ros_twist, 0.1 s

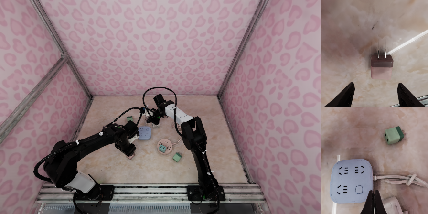R 419 32 90, 2 65 -76, 100 -6 -2, 0. L 214 148 68, 1 0 -100, -55 -83 -1, 66. Camera -114 -64 891, 64 1 -77, 0 -100 -1

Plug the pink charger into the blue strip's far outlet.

right_twist: {linear: {x: -0.002, y: -0.004, z: -0.003}, angular: {x: 0.00, y: 0.00, z: 0.00}}
right_gripper: {position: 0.000}
left_twist: {linear: {x: 0.000, y: 0.000, z: 0.000}, angular: {x: 0.00, y: 0.00, z: 0.00}}
left_gripper: {position: 0.066}
